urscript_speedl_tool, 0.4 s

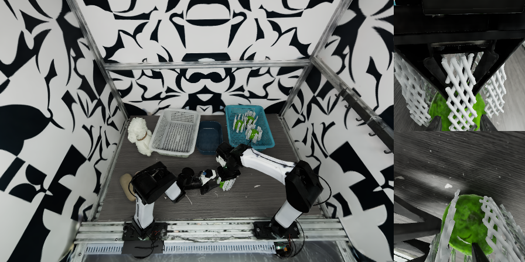R 137 829 351, -18 98 -6, 93 19 31, 24. L 101 841 341, 96 23 18, 19 -2 -98, 34. Camera 907, 0 78 63, 100 0 0

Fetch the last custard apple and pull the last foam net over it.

speedl(in_tool([0.000, 0.000, 0.000, 0.00, 0.00, 0.00]), a=5) # right
rq_move(185) # right
speedl(in_tool([0.000, 0.000, 0.000, -0.02, 0.02, -0.02]), a=5) # left
rq_move(161) # left
